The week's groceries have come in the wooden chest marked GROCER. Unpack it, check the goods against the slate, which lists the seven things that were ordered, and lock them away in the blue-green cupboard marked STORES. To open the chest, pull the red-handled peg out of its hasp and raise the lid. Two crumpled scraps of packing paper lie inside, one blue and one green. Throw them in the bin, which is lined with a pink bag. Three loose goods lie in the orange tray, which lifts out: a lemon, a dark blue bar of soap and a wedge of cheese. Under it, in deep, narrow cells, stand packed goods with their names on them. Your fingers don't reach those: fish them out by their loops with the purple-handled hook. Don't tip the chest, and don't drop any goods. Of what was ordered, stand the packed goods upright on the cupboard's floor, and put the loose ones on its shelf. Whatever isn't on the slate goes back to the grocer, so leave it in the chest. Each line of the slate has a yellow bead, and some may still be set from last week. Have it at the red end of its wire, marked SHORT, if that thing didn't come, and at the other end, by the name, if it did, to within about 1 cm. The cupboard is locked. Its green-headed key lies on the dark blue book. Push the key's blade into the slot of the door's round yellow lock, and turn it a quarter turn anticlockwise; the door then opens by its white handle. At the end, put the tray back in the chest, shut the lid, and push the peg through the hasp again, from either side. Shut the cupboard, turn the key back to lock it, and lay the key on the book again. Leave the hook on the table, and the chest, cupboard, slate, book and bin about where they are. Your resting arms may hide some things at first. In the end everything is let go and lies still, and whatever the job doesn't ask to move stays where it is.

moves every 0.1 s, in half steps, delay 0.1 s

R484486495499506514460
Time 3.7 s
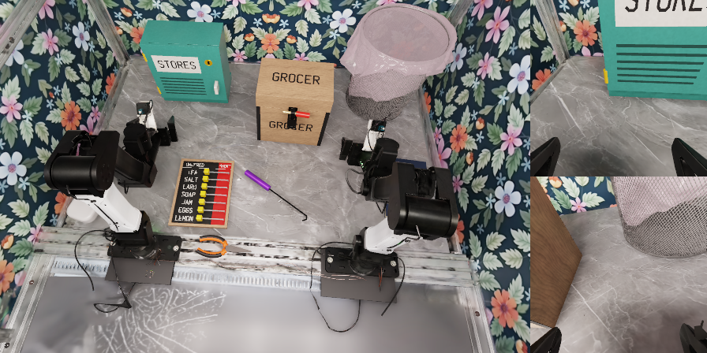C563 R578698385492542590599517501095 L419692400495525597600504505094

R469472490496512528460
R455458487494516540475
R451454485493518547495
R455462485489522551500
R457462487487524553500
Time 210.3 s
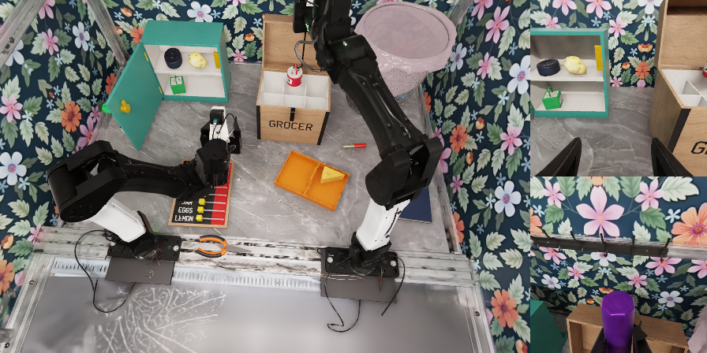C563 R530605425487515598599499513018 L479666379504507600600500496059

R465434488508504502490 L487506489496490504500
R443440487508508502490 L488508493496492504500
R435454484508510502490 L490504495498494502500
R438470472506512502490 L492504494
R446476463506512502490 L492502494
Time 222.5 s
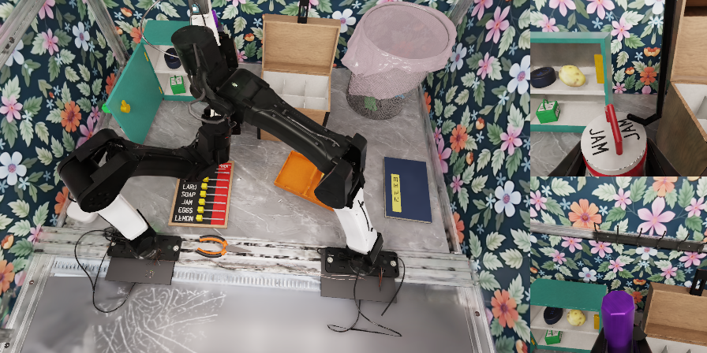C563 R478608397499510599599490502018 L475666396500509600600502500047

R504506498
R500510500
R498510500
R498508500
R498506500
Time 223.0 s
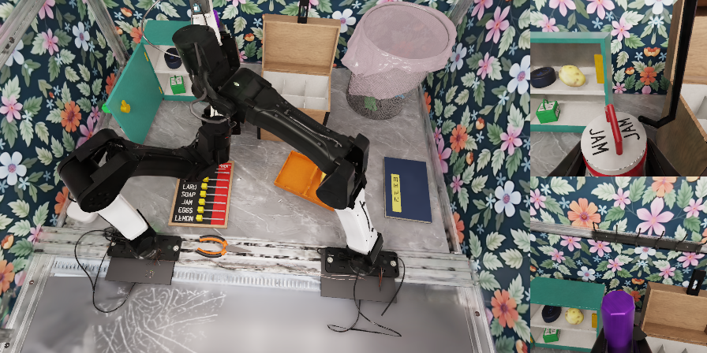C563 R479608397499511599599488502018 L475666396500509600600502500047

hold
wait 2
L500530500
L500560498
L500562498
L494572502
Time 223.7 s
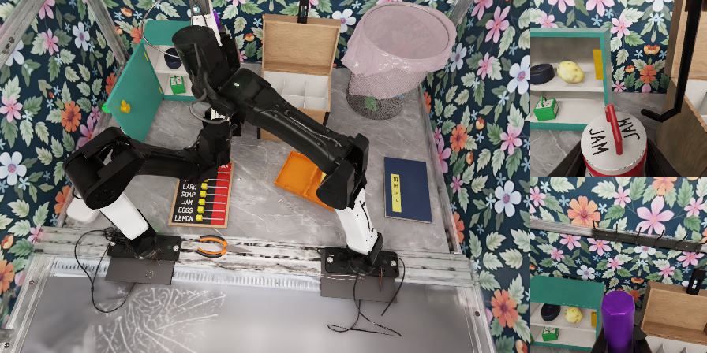C563 R479609397499511599599487502018 L475674396500511599600504500047

L490562507504500496500
L492544506506500494500
L473538524504500496500
L460522540506502494500
L447526553506502494500
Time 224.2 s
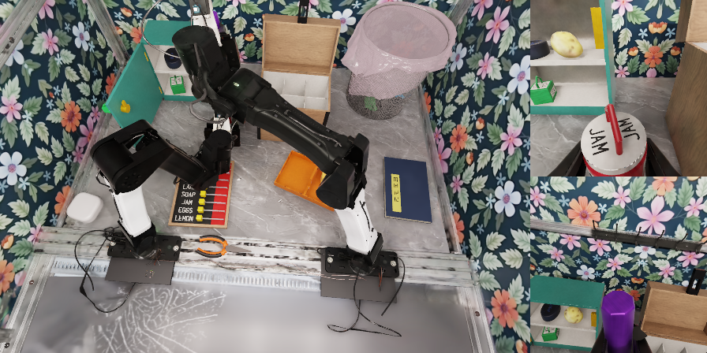C563 R479609397499511599599487502018 L472684399498511599600503501047

L466526536504504496500
L472522536502508498500
L468516542504510498500
L455518555504510498500
L463516544504506498500
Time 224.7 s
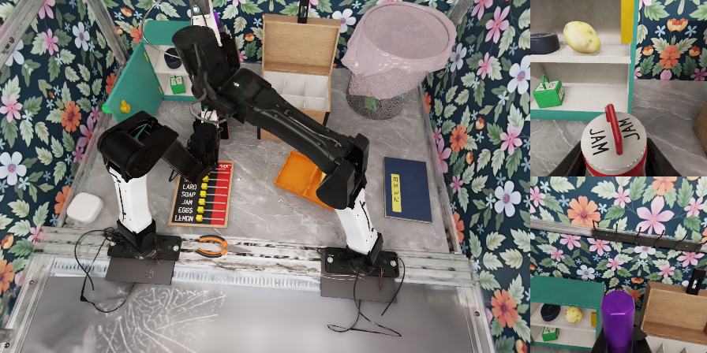C563 R479609397499511599599487502018 L460690408497512599600503503047

L473508546504510498500
L473500554508510496500
L466504564508510496500
L467506550506508496500
R528500506500492502490 L471508548506510498500
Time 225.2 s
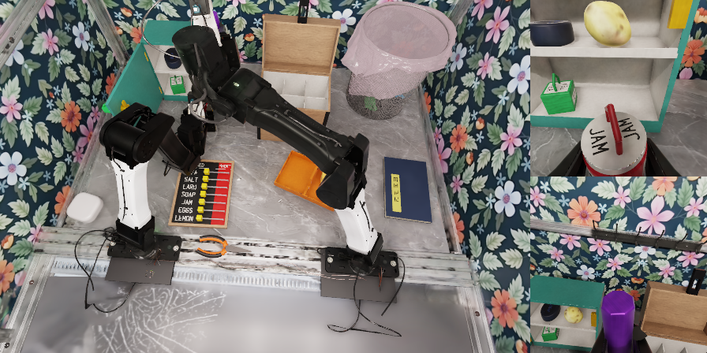C563 R479609397499511599599487502018 L449695418496513599600502504047

R557498513500486502490 L471504552508512498500
R581488517500478504490 L464506564508510498500
R571460518505482514490 L467504550506508498500
R567448516507478518490 L490496527506508498500
R559458514507474516490 L511494509506510500500
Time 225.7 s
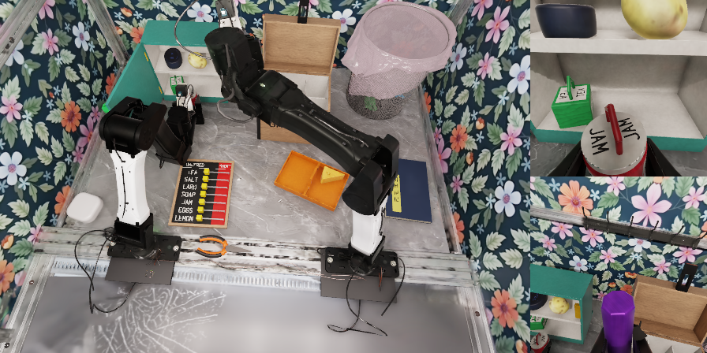C563 R494610400495513599599487507018 L440697427497512599600501502047

R561480512503468510490 L516494505506508500500
R545484513502472508490 L512492505506506500500
R549478513505472510490 L510492505506504498500
R549474511505470510490 L510490505506504498500
R559478508503466510490 L508490506506502498500
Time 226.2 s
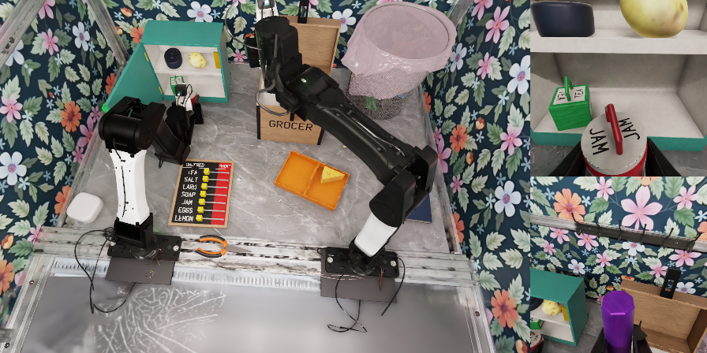C563 R507611402482515597598490520018 L441697427500512599600501500047

R542472505505470510490 L506492504
R546472503505470510490 L506494502
R546476503504468508490 L504498500
R556482505504464508490
R544480503504470508490
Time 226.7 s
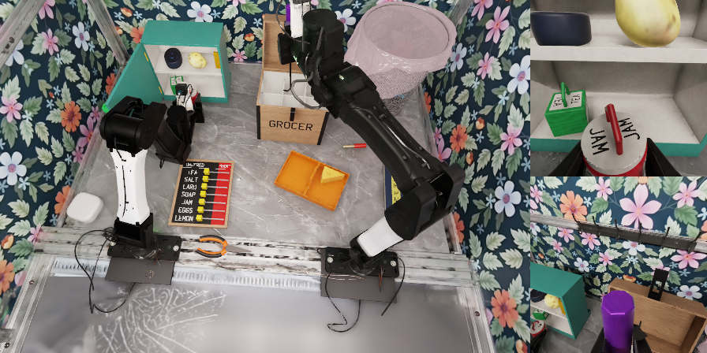C563 R523609405471516594595494530018 L442696428501510600600501499047

R542476497506468508490
R540474496506464508490
R552478495506462508490
R544476495506470506490
R538482492506466506490
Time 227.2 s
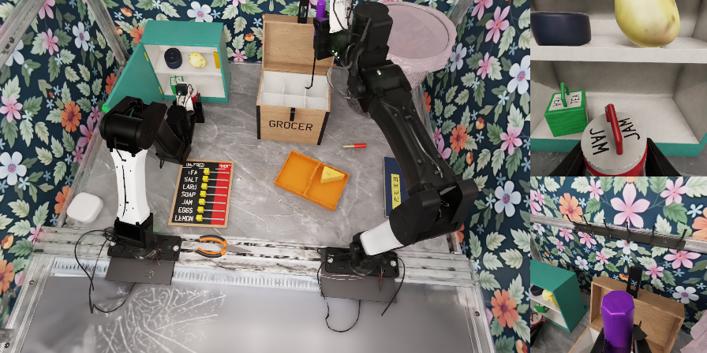C563 R540609408462516591592499538018 L442696428501510600600501499047

R533484490506464506490
R541488489506464506490
R536486492508470504490
R507500490508474504490
R491514491508478502490
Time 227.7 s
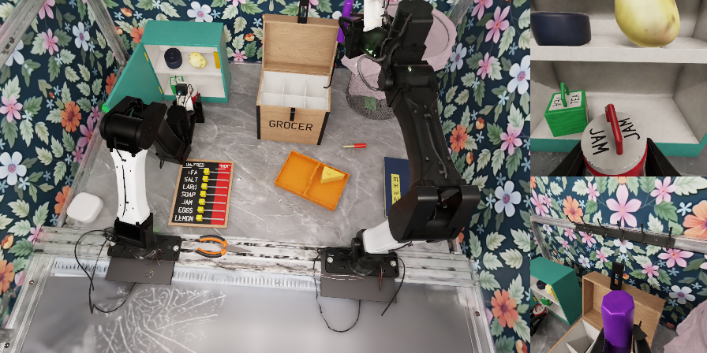C563 R550609408452514587587501548018 L442696428501510600600501499047

R486524493506480502490
R492506493508486500490
R494492492512488499490
R496486492512492499490
R498494494510492499490
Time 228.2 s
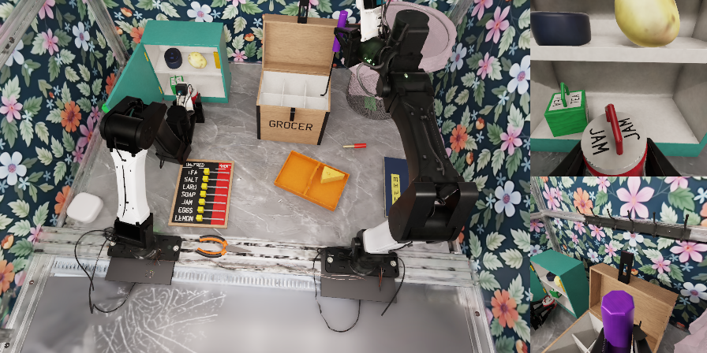C563 R548616407446515583584503554018 L442696428501510600600501499047

R498496494510494501490
R498498496510494501490
R500498494508494502490
R500490496510494501490
R498484494510494501490
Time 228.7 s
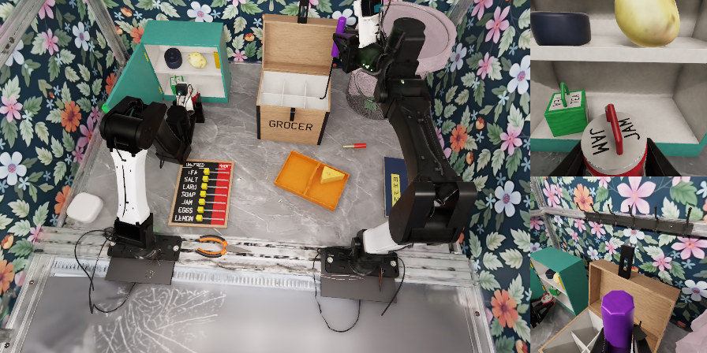C563 R548619407446515583584502554018 L442696428501510600600501499047

R498480494510494501490
R500478494508494502490
R500478494508494500490
R500480494506494500490
R498482494506496500490
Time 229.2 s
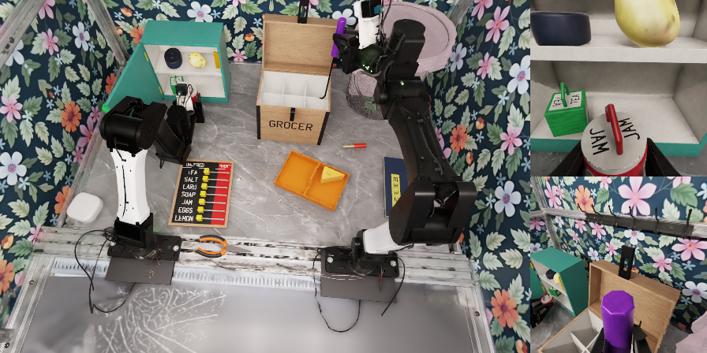C563 R548619407445514583584502555018 L442696428501510600600501499047

R498482496506496500490
R498484498
R500490500
R500492500
R500494502
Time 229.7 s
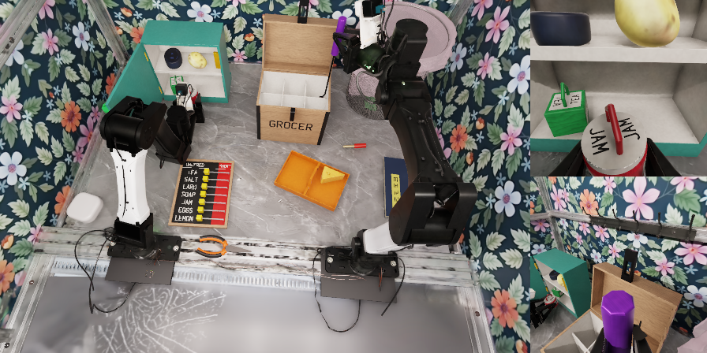C563 R547618406444512582582501557018 L442696428501510600600501499047

R500494502
R502496502
hold
hold
hold
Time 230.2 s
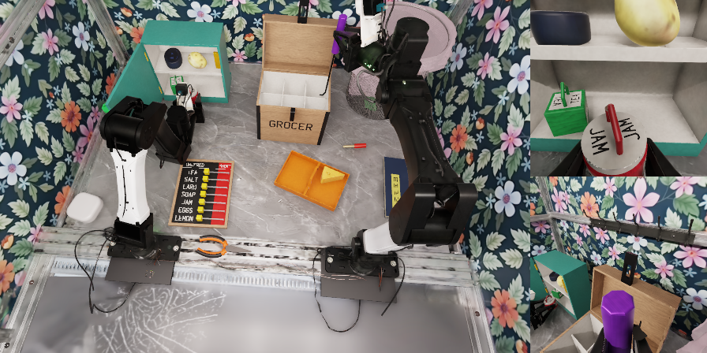C563 R548616406444511582582500557018 L442696428501510599600501499047

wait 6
R500528500 L501500516
R500550500 L500502532
R500574500 L501502546
R500586500 L497504550
R500578498 L497508548
R500568496 L491510549
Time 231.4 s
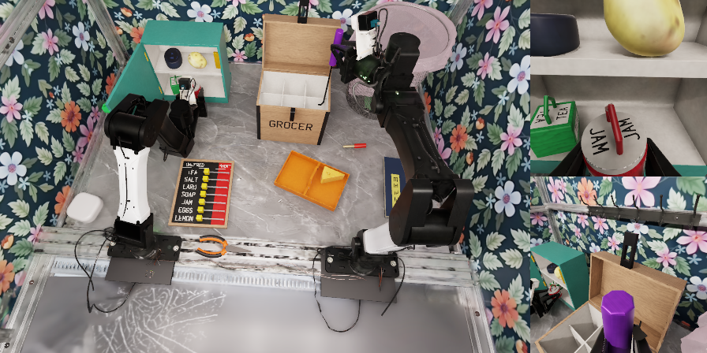C563 R548629407444514582582502557018 L444696436502508600600500498046

R500566496506500500490 L487512547
R498564498506500502490 L487512547
R498544498 L488510531
R498544500 L489512521
R498546502 L487514513
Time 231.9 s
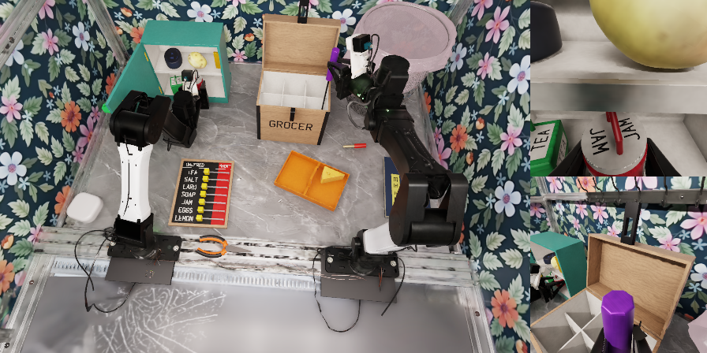C563 R548639406444511582582500557018 L445698444502509600600501498046

R498556502 L487512513
R498560504 L487512511
R498556502 L487510509
R498550502 L486508507
R498542500 L486502507
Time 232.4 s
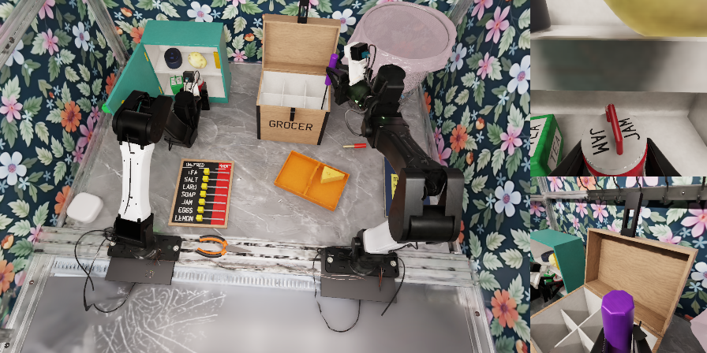C563 R548644406444509582582499557018 L445701445502512599600501498046

R498542502 L486498507
R498544500494502500490 L486496507
R498552500492502500490 L486500507
R498554500492502500490 L486502505
R500548502492502500490 L486500505
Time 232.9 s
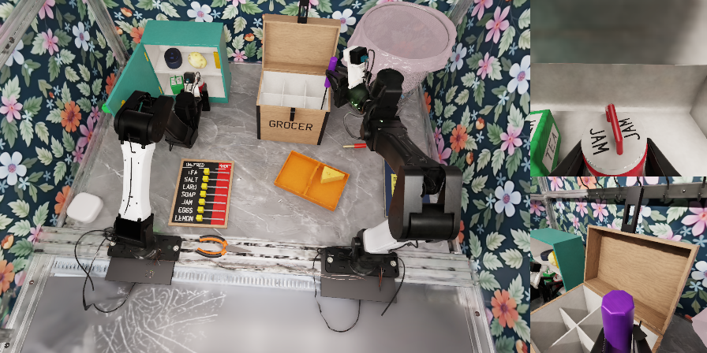C563 R548646406444509582582499557018 L445702445502511599600501498046

R500540502492500500490 L486500503
R500534500494500500490 L486502503
R498534500494500500490 L486500503
R498534500492502500490 L486500503
R498536500492502500490 L486500503
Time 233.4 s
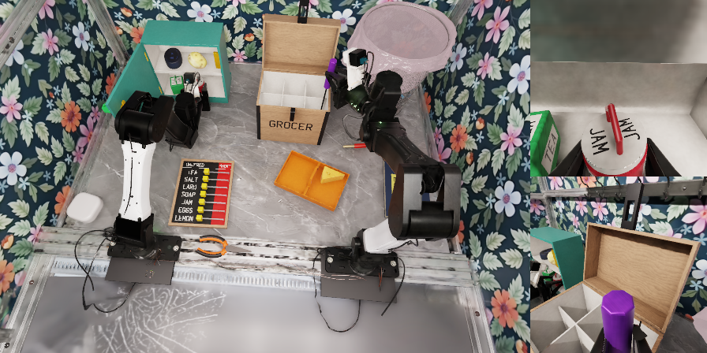C563 R548647406444508582582498557018 L444702445503510599600501497046

R500534500492502500490 L490502501
R502522500 L494502500
R500506500
hold
hold
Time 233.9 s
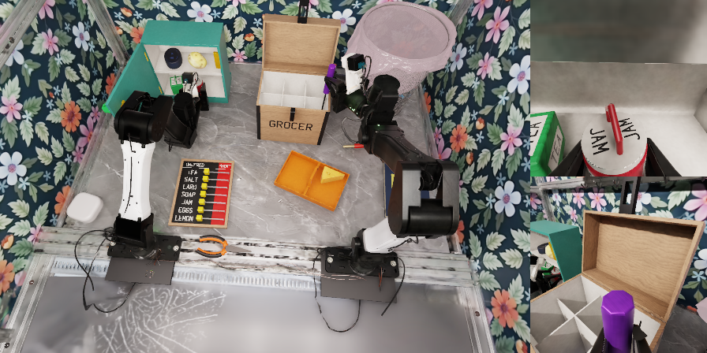C563 R548652406444511582583500556018 L443702446502510599600500498046

hold
hold
R496496502 L498502500498500502514
R494494506502498500490 L498502500498500500514
R494494504498500506490 L498500500500500500510
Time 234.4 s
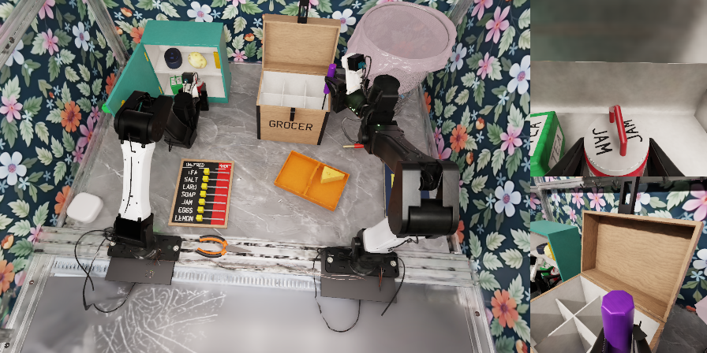C563 R548652406445511582583500556018 L443702446502510599600500498060

R494494504495500512490
R494492504491500519490
R494494504487500521490
R494496502489500517490 L502498472
R494494502493500512490 L501494446
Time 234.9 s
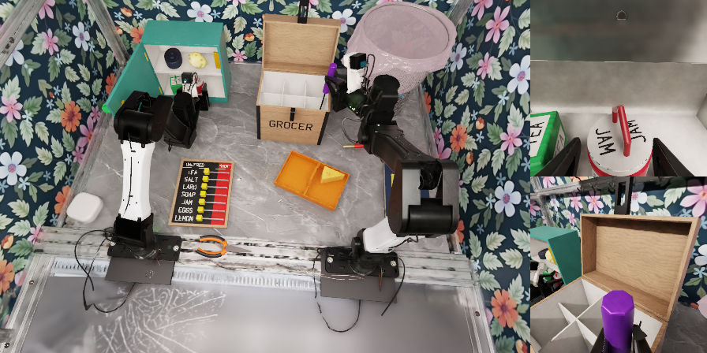C563 R548652407445511583583509555018 L443703446502510599600500498060

R494494502496500508490 L501488420
R494494502 L503472414
R494482502 L513454415
R494472502 L525438418508500500500
R496470502 L523428445514500499500
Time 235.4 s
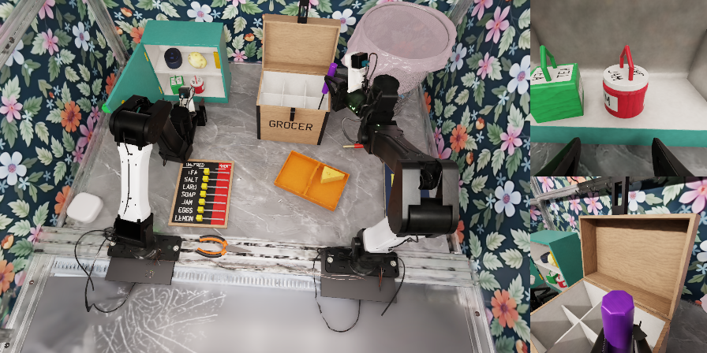C563 R548651407445511583583512554018 L442707428502517598600502498060

R496458502 L529416450516500497500
R496450498 L535418450514498497500
R494444496500498500490 L542422437510498497500
R494430492502498498490 L548420435510498497500
R491416489506498496490 L544428433506496498500
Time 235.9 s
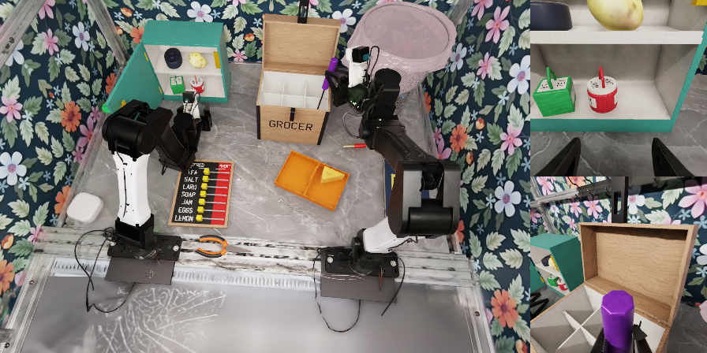C563 R548647408445512582583513554018 L451695418504511599600501496060

R489408487508498496490 L538440434502494498500
R489398485510498493490 L536446432500492498500
R489394483508498494490 L534452430498492500500
R489396483507500492490 L530458430498492500500
R489396481507500492490 L528460428496492500500
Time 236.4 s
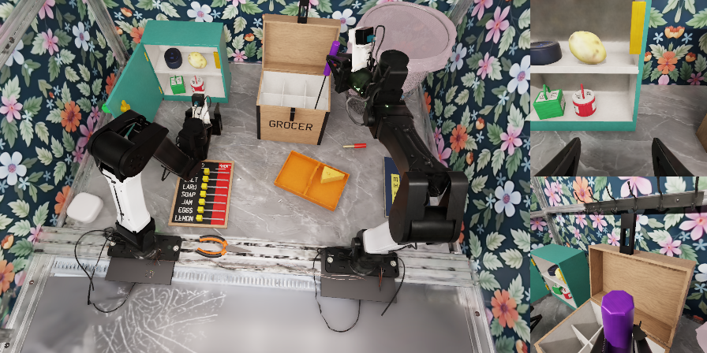C563 R546631407444509582583509555018 L461683406504509600600501496060

R489398479507500492490 L528462426496492500500
R493402478506500492490 L526464426496490502500
R493404478506500492490 L523466424496490502500
R493408476506498492490 L521472425494490504500
R493416478504498492490 L517474425494490504500
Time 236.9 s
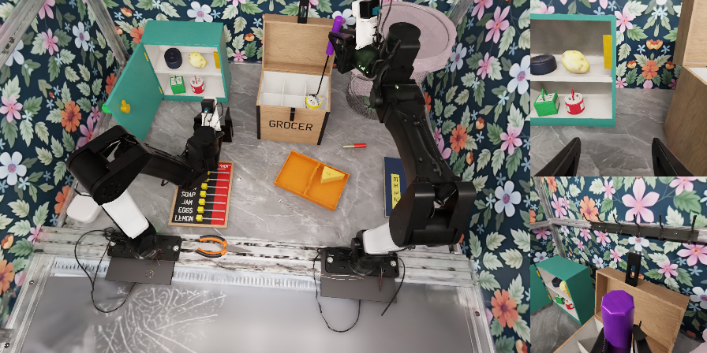C563 R545614406444508583583504556018 L471674393504508600600499496060

R493428480502500494490 L517474425494490504500
R493440486 L517472425496490504500
R493452490 L520468429496490504500
R486458497496504494490 L507474453498488504500
R476458499496510496490 L495482476498488502500
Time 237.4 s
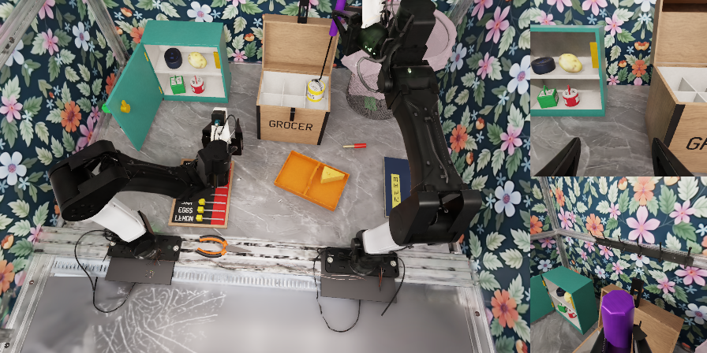C563 R543601404445507583583501556018 L479668379504509600600500496060

R458468501498516496490 L483494491498490502500
R448476503498524496490 L486496493498494502500
R446488507498532496490 L490492495
R451494513498536496490 L492490494
R459494515500540498490 L494490494
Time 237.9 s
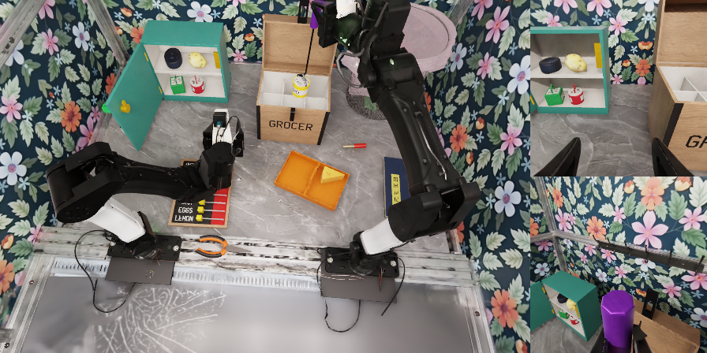C563 R528598404451509587587500549018 L477668379500510600600502500060

R463490514502544500490 L498494496
R461484510502544502490
R458478509504544502490
R460476504504542504490
R460480500504540504490
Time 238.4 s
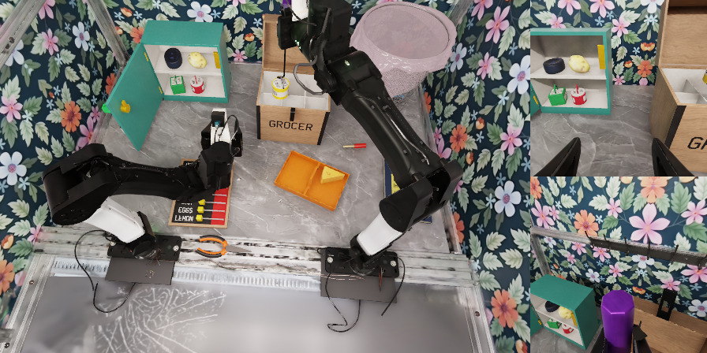C563 R513600406468511594595497532018 L477667378499510600600502501060

R460486494504538504490
R459488490504536504490
R459492484504532504490
R459490482504530504490
R457492481504528506490
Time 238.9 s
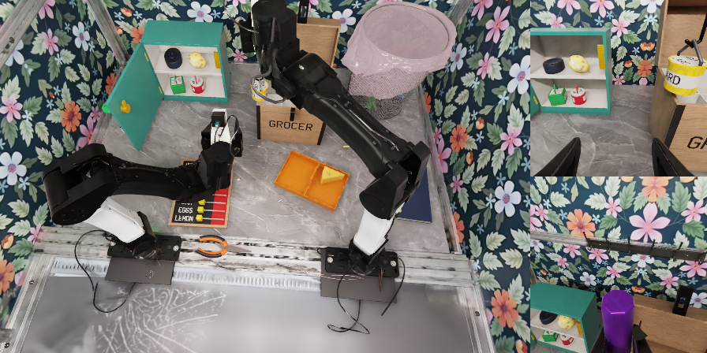C563 R498602404483511598598496517018 L477667378499510600600502501060

R455492481504526506490
R457500481502524504490
R461502482502520504490
R479500485502518504490
R485500487500514502490
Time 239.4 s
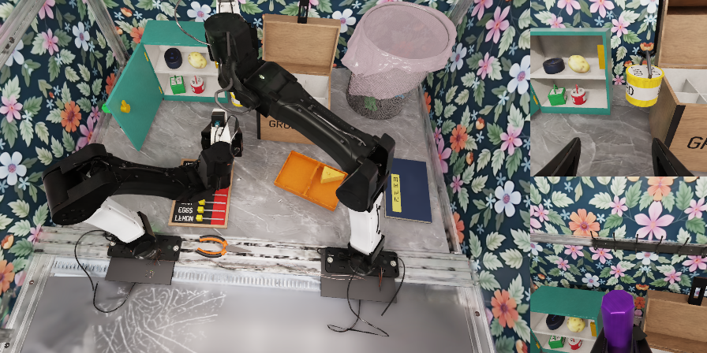C563 R485605400492509599600496508018 L477667378499510600600502501060

R489496489502512504490
R487494489502510504490
R487498489500508502490
R490494493500508504490
R494494492500506502490
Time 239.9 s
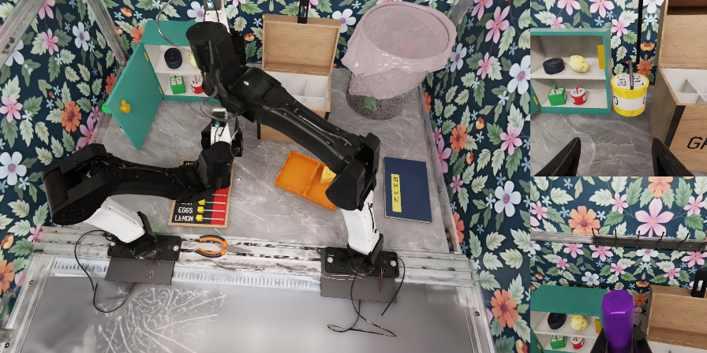C563 R481607399496508600600497504018 L477667378499510600600502501060

R496496492500506502490
R493500490
R489500491
R494498492
R500494494
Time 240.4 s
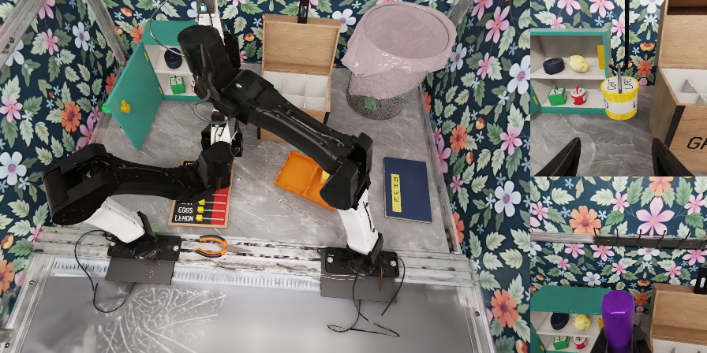C563 R478608398497508600600497503018 L477667378499510600600502501060

R506492496
R506490498
R506490498
R506490496
R506494498
hold
